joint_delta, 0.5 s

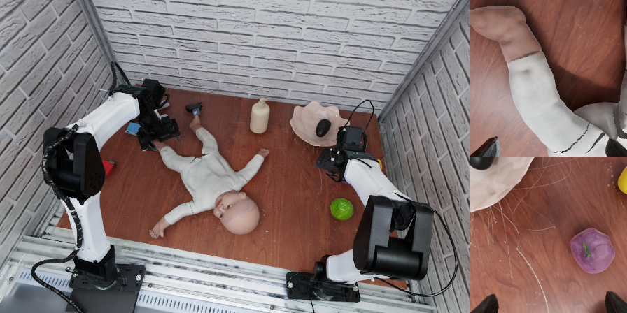R joints -7 84 52 -25 10 20, 354 -381 107, 49 -24 -84, -49 -87 -4, 78. L joints -11 116 99 -65 8 -36, 409 196 120, 11 -17 -98, 40 -90 20, 78. Camera -118 -47 846, 56 1 -83, 4 -100 2

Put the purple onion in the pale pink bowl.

R457497486522525487499 L514571617402456427501
